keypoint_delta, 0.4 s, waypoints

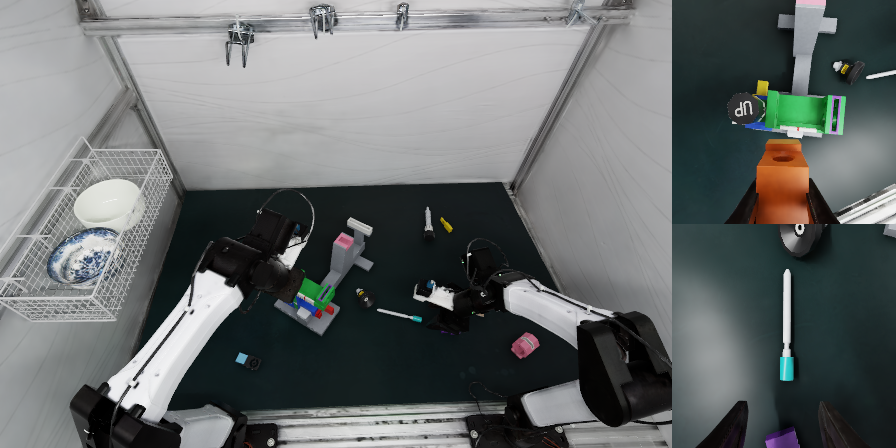R 238 824 391, -53 84 14, 26 1 97, 51. L -106 649 385, 15 90 41, 89 5 -45, 30. Camera 875, 0 77 64, 100 1 0

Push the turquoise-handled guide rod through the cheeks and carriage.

R500500500501500504499500496 L518522525511490509538494503
